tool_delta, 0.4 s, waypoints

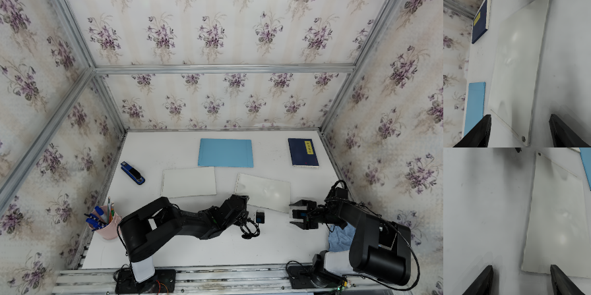R 308 844 360, -67 66 33, 4 -41 91, 60. L 115 823 388, 58 54 60, 1 74 -67, 60. Camera 882, 1 76 65, 100 -2 0

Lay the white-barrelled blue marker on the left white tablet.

R536500495496527527501 L407443493494470500496
